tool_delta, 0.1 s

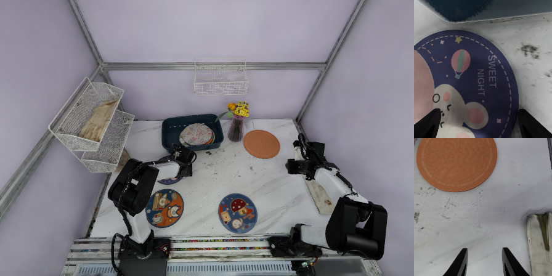R 409 767 461, -1 83 55, 100 0 2, 39. L -149 855 488, -21 85 48, 98 17 11, 85. Camera 877, 0 77 64, 100 0 0

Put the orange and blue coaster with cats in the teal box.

R500500500500500500499 L500502498498499502499
